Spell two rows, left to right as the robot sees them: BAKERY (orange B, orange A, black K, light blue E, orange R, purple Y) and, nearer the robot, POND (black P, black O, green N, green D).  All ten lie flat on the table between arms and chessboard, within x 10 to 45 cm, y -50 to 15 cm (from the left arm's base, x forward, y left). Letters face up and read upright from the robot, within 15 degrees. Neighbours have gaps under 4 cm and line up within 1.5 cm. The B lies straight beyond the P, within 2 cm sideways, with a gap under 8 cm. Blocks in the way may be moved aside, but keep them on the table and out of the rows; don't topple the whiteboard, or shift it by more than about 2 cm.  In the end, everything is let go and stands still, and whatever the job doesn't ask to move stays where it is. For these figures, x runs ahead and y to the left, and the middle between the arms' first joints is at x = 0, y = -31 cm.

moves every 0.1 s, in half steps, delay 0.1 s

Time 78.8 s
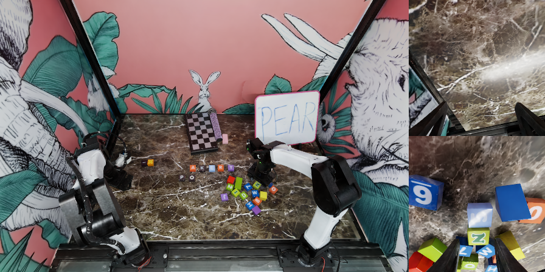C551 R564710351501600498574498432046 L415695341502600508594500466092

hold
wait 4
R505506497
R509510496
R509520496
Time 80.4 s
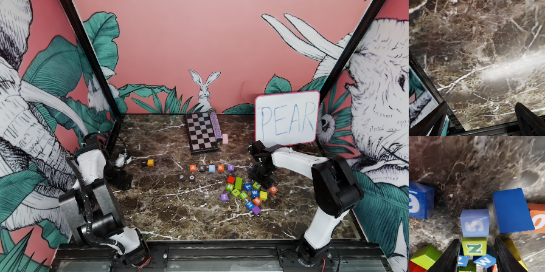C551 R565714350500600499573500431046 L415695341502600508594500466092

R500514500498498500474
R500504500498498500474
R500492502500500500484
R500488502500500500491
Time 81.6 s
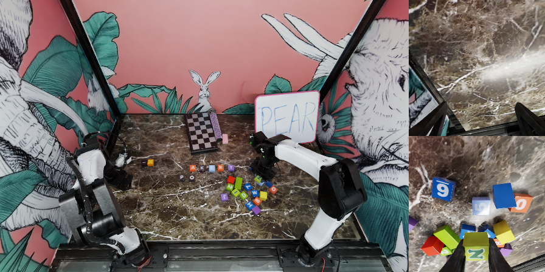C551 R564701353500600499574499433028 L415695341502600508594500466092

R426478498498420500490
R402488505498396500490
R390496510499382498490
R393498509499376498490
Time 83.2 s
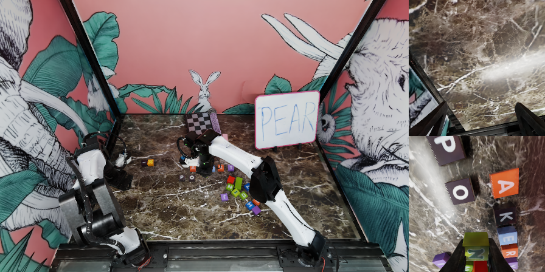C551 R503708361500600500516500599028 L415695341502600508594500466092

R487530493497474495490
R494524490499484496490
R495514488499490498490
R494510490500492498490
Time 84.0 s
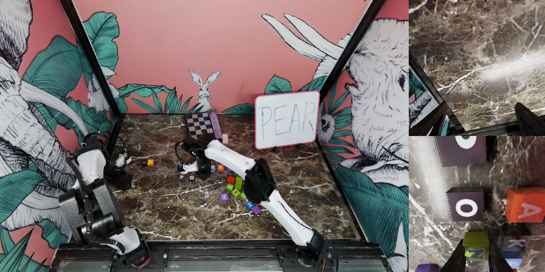C551 R503715361503600498501502600028 L415695341502600508594500466092

R489494493
R492494498
R496494499
R500494502
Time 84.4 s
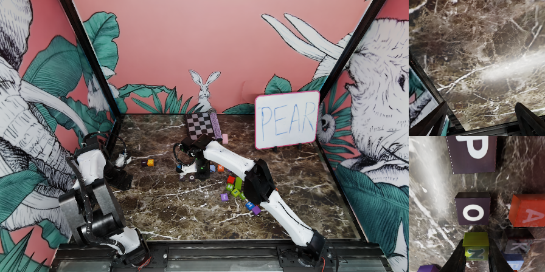C551 R501715360503600499500501600028 L415695341502600508594500466092

R499494504
R500494502
R500494502
R500494502
R500494502
R500494502
R500496502
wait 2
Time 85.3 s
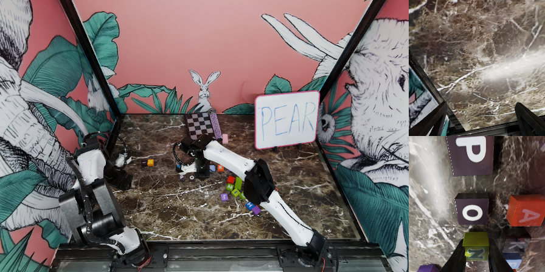C551 R501714360502600500499500600028 L415695341502600508594500466092

R504502499
R505502497
R505502497
R501504494
R498504491
R498506491
R498508491
R498510491
R498508491
R495506495
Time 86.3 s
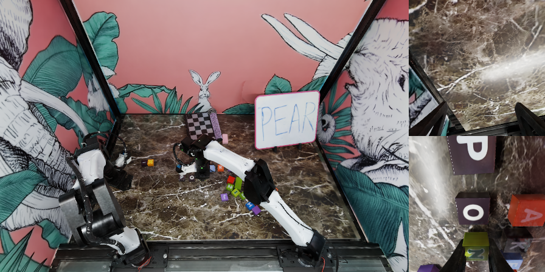C551 R501714360503600499499501600028 L415695341502600508594500466092

R493504496
R490500498501500502514
R490498498501502502514
R493494496501502502510
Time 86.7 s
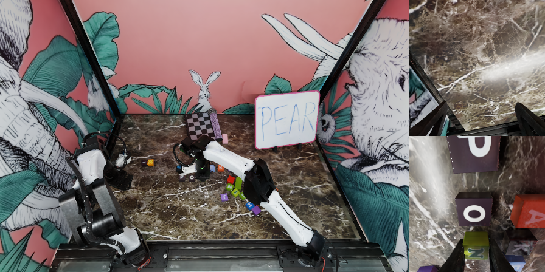C551 R502715360503600499499501600036 L415695341502600508594500466092

R493490494
R495472497501500504500
R495454497503500505500
R497426497509502513500
R497404497514502518500
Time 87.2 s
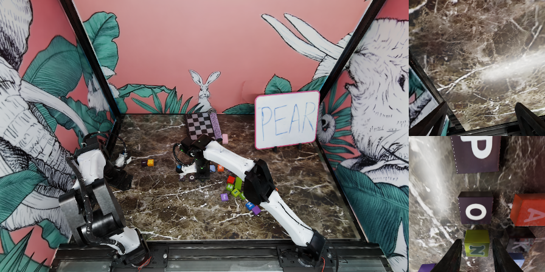C551 R501712359502600499499501600041 L415695341502600508594500466092

R517402488509514513500
R528410488504528507500
R567452469495552497500
R609488450486574488500
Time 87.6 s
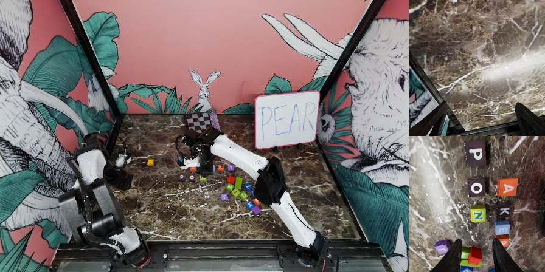C551 R504698357497600504506496600041 L415695341502600508594500466092

R636506439488590491500
R635500455500600500500
R624510466509604506500
R610526469512604509500
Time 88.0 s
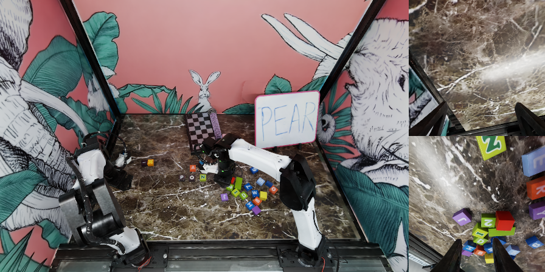C551 R528698344507600495544502590041 L415695341502600508594500466092

R588546476512590509500
R572556483510578509500
R537550501510556509500
R514542512510538509500
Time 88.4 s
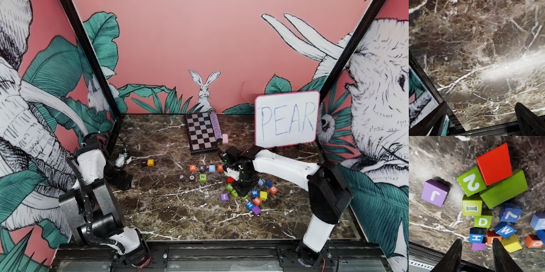C551 R546704336506600495577499564041 L415695341502600508594500466092

R494530517510522509500
R492524515508514508500
R495514511505510505500
R496510509503506505500
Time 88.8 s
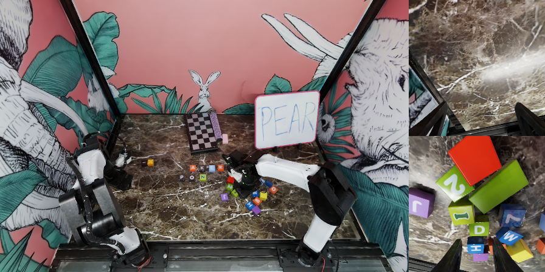C551 R547709337503600498583499556041 L415695341502600508594500466092

R498506508501506504500
R499506506501506502500
R501506504
R501506502
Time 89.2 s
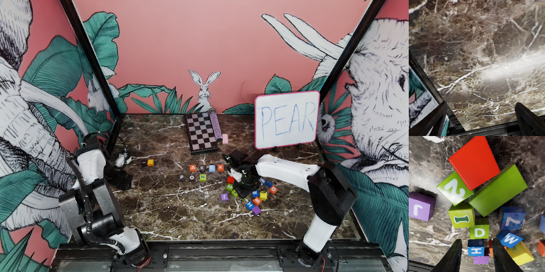C551 R546709338502600499583499555041 L415695341502600508594500466092

R501506502
R502504500
hold
hold
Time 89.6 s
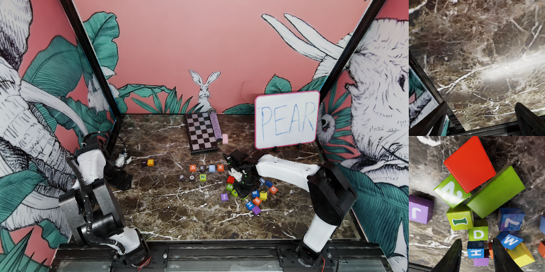C551 R546709338502600499584499553041 L415695341502600508594500466092

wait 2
R502506499
R504512499
R504522499
R502528500
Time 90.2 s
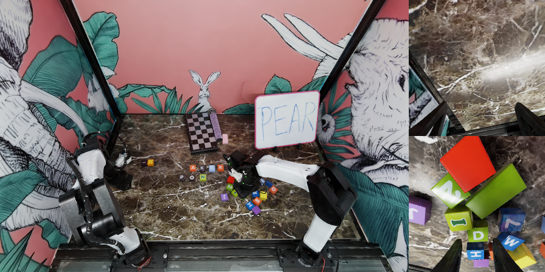C551 R547711338502600499585499553041 L415695341502600508594500466092

R497536503
R497542503
R497536503
R498524501
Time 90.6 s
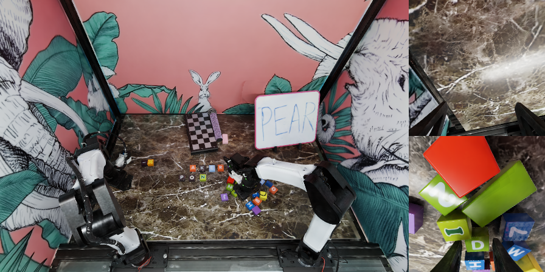C551 R547715338502600499585499553041 L415695341502600508594500466092

R497512503
R497508503
R500508500
R500502500496498499480
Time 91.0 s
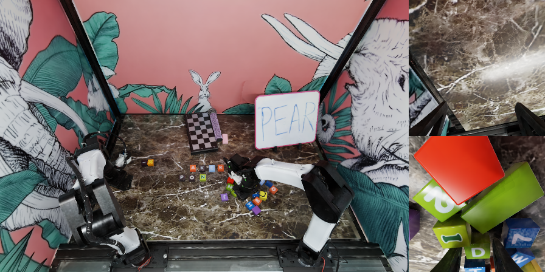C551 R547716338501600500585499553041 L415695341502600508594500466092

R500496500498498500480
R500490500498498500487
R500486500498498500490
R500466500498498500491
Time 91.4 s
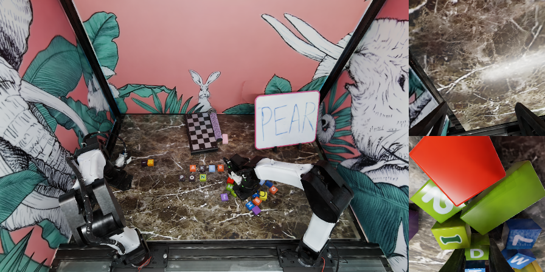C551 R547716338501600499585499553029 L415695341502600508594500466092

R498448501498498500491
R497424503
R498406501
R498400500
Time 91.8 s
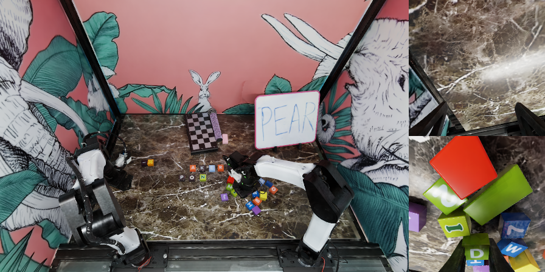C551 R547711339502600498585499553029 L415695341502600508594500466092

R499404498500502500490
R475434508498514500490
R454460522497526497490
R419490544497542497490
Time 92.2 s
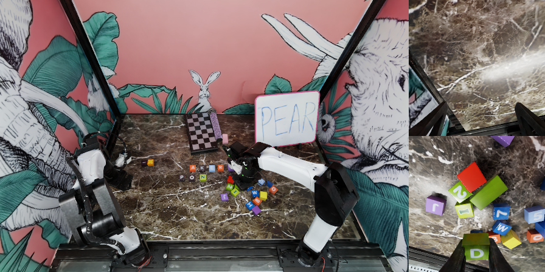C551 R544699342500600501587500550029 L415695341502600508594500466092

R395516553495552497490
R385536556495558497490
R383544556497564497490
R402546548497558497490
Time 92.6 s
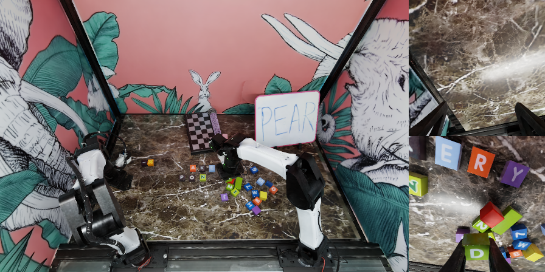C551 R527702353500600500596500528029 L415695341502600508594500466092

R421548536497552497490
R454542513495536497490
R475536502497524497490
R490526491497512497490
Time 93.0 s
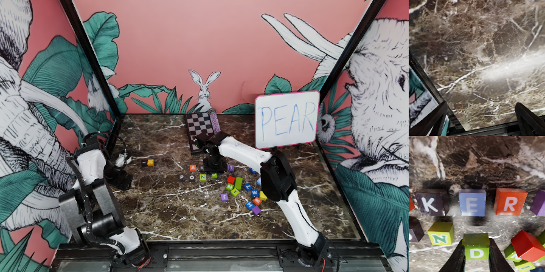C551 R514712361500600499600500503029 L415695341502600508594500466092

R490520491499506498490
R489516493
R492516492
R492514490
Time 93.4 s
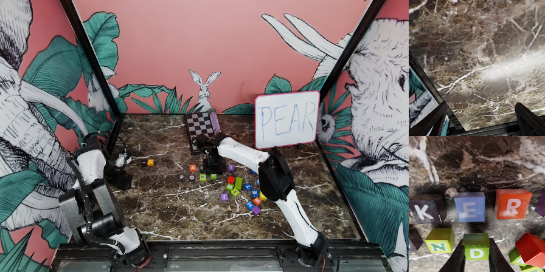C551 R514713361500600499600500500029 L415695341502600508594500466092

R492510490
R492510490
R492510490
R494508492
R497506495
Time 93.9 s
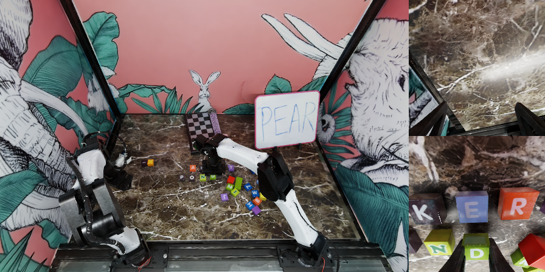C551 R513714360501600498600499500029 L415695341502600508594500466092

hold
R501496502
R501496502
R501496502
R501496502
R501496502
R501496502
R501496502
R501496502
R501496502
R502500500
R502504500
R502506500
R502506500
R502508499
R502510499
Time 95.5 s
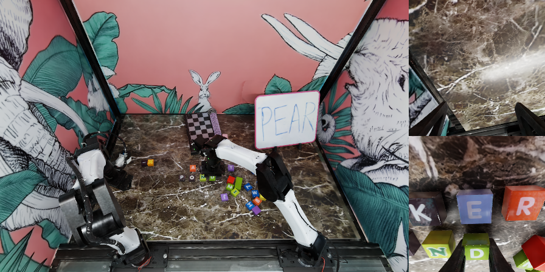C551 R513715360501600498600499500029 L415695341502600508594500466092

R502508499500500500514
R502504499500500500511
R503500497500500500507
R505496497
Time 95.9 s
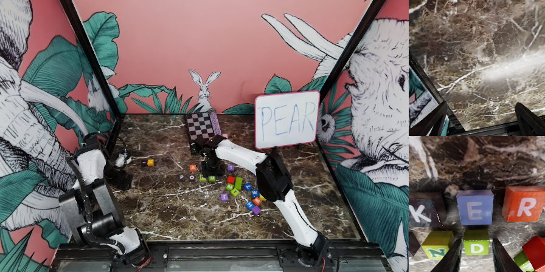C551 R513715360501600498600499500040 L415695341502600508594500466092

R505478497
R505458497
R505432497
R502410499
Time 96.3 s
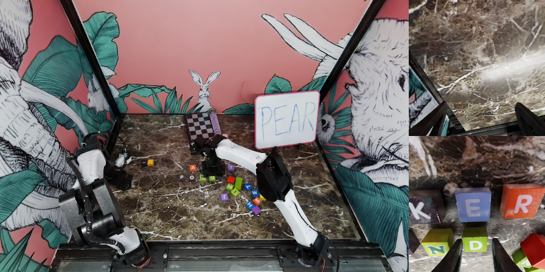C551 R513712360501600498600499500039 L415695341502600508594500466092

R517406488500482502500
R534410477496464501500
R561434459493430502500
R574452448492402508500
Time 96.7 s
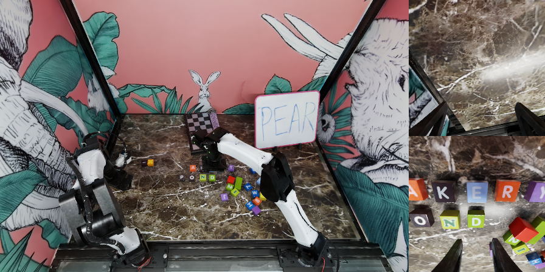C551 R514702359501600498600499510039 L415695341502600508594500466092

R586470443492382515500
R579478455496370526500
R569482461498362533500
R563484460502358535500
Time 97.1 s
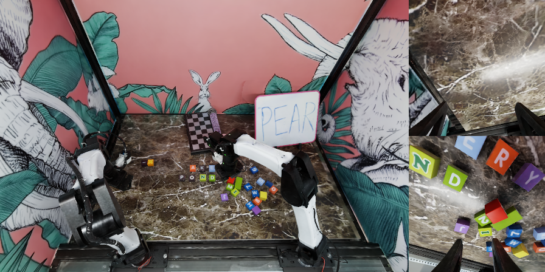C551 R530699349502600490582504557039 L415695341502600508594500466092

R560484457503354538500
R561484453505354540500
R563488454506354543500
R565494452506354545500
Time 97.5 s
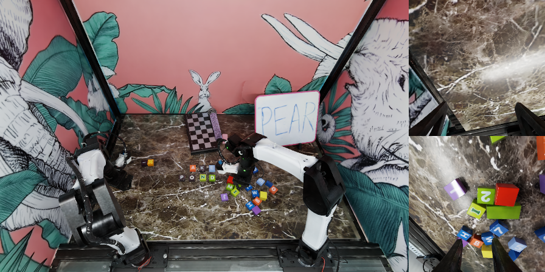C551 R543698342496599486528515595039 L415695341502600508594500466092

R564512450508356545500
R562530447509358546500
R551540453508374543500
R538542462510390542500
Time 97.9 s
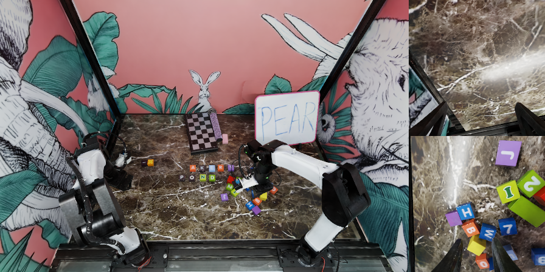C551 R557701334490597480464515592039 L415695341502600508594500466092

R515536479510420533500
R504532484508444527500
R494522492507466520500
R491518494504480517500
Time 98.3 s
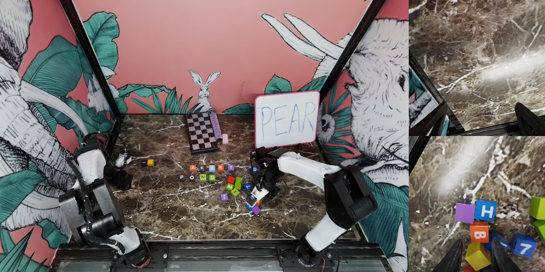C551 R562708331487597478431507572039 L415695341502600508594500466092

R494510492501490513500
R494504490498494510500
R495500488496496509500
R496500485494498509500
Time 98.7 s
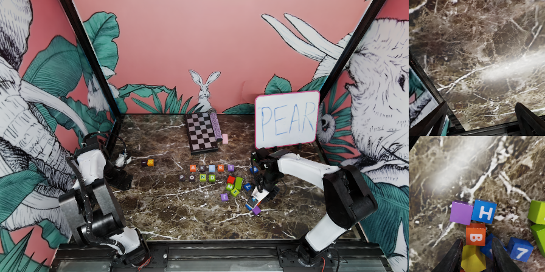C551 R561710332485597480427503568039 L415695341502600508594500466092

R496500485494498507500
R496500485494498507500
R497500487495498505500
R498500489
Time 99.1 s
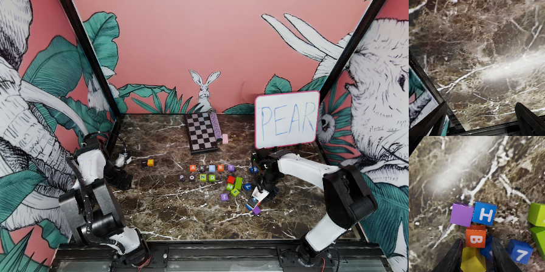C551 R561710331483596479427502568039 L415695341502600508594500466092

R499498494
R501500494
hold
hold
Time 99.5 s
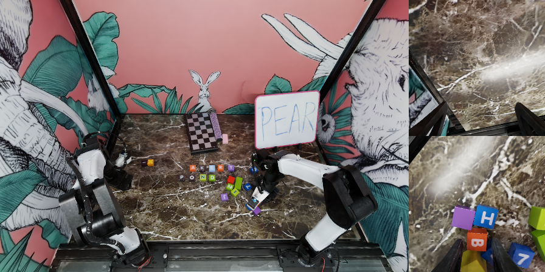C551 R561710330482596478426502567039 L415695341502600508594500466092

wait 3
R500502498
R501506494
R501510494
R500510498
R497506505
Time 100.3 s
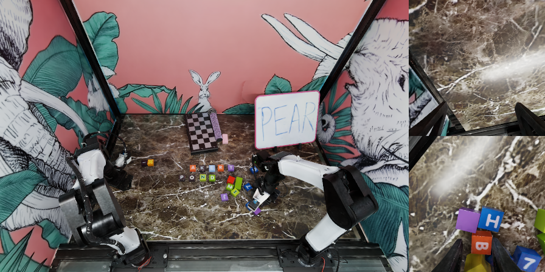C551 R561711328483596476426503567039 L415695341502600508594500466092

R496504509
R496504509
R496504507
R496502507
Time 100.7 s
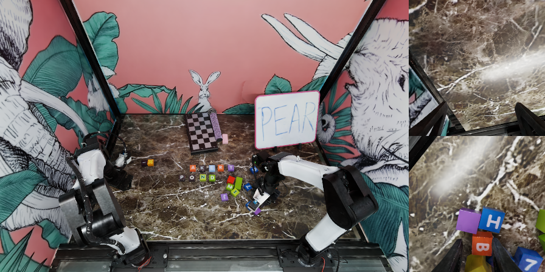C551 R561711328482596476426503567039 L415695341502600508594500466092

R497502505
R497502503
hold
hold
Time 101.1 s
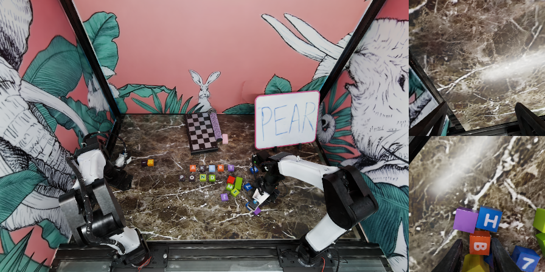C551 R561711329482596478426502567039 L415695341502600508594500466092

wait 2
R500504498
R500504498
R500510498
R500514498
R500520498
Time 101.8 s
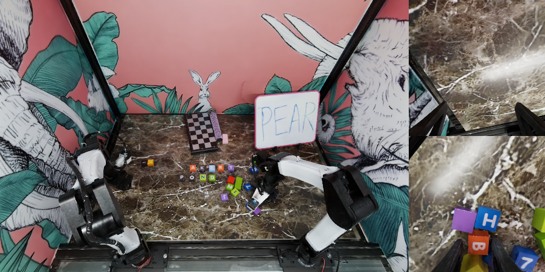C551 R561712329482596478426501568039 L415695341502600508594500466092

R500524498
R501524496
R501522496
R500512500498502500482
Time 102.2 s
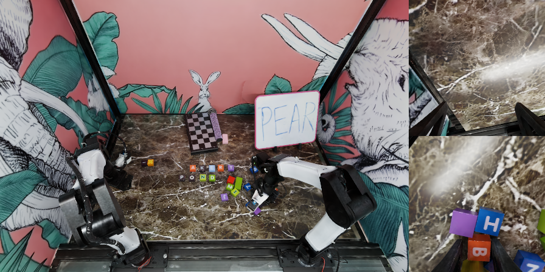C551 R561714329482596478426501568039 L415695341502600508594500466092

R500504500498502500482
R500498498498502500488
R500494498498502500491
R500476498498500500491
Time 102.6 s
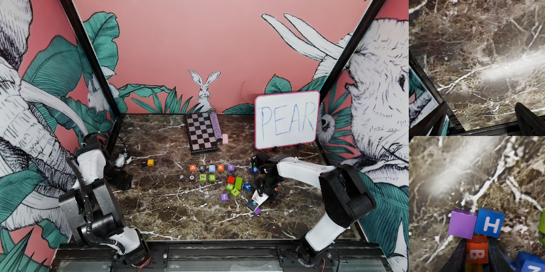C551 R561714329481596479426501568028 L415695341502600508594500466092

R500456498498500500491
R500430498
R500410498
R499410496
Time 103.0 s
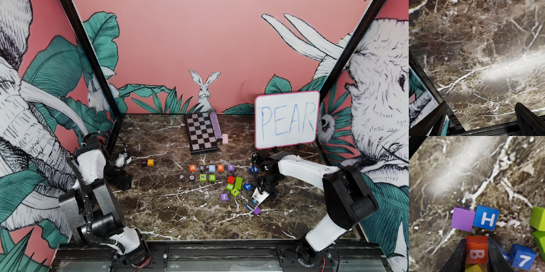C551 R560709330481596479426500568028 L415695341502600508594500466092

R498418491496504499490
R471448501494512499490
R443470513496520499490
R401484535498528501490
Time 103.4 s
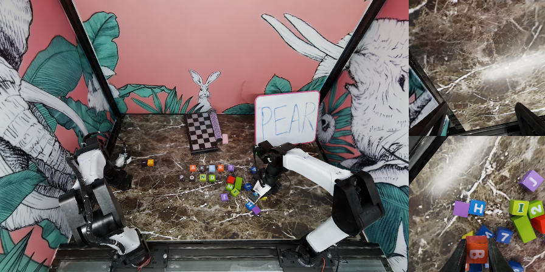C551 R558698333480596482428498570028 L415695341502600508594500466092

R376496554499538504490
R357500570502546509490
R350498577503550511490
R347496580505552514490
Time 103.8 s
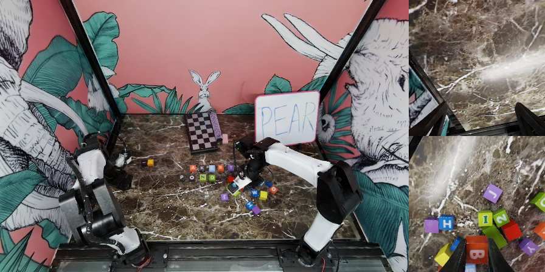C551 R540698340478596486439498579028 L415695341502600508594500466092

R344496581505552514490
R347498580503552515490
R347498580503552515490
R350502583503552515490
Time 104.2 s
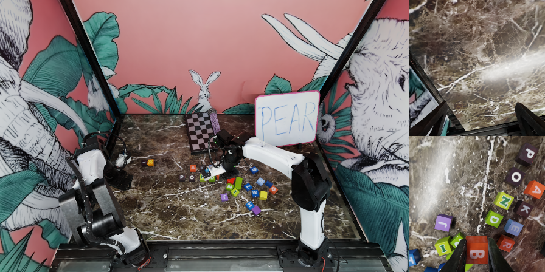C551 R516698352470595494459493591028 L415695341502600508594500466092

R351504581503550515490
R355524578501550515490
R360542575501548515490
R384558560499542514490
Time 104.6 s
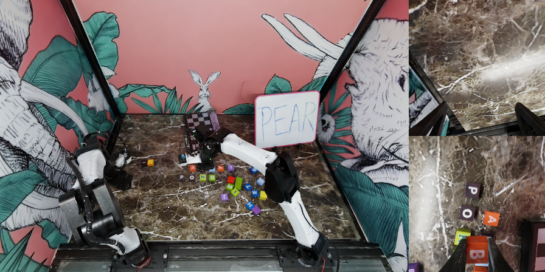C551 R492699365461592504481488597028 L415695341502600508594500466092

R403564551499536512490
R438556534500526510490
R456542526502518509490
R475528517503512505490
